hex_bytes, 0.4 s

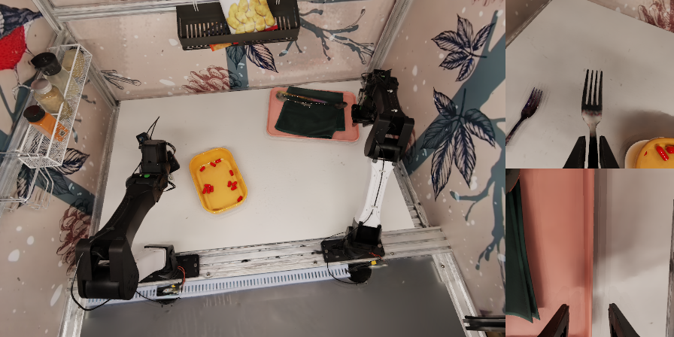R 412 912 692, 2 99 10, 100 -1 -10, 34. L -324 812 478, -23 68 70, 89 -15 44, 10. Camera 945, -2 88 48, 100 2 0

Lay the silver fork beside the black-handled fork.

8008008008007E68019EC4E649B8BA6997499D0FFF
